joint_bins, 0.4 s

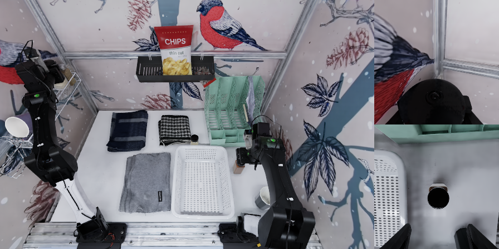R joints -8 73 67 -65 -1 -8, 267 -331 175, 31 0 -95, 1 -100 0, 66. L joints 25 121 136 -18 4 1, 566 544 455, 94 35 -6, 35 -94 -1, 54. Camera -121 -63 896, 63 0 -77, 0 -100 0

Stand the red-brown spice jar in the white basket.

128 128 128 128 128 128 194 128 127 130 132 129 127 140
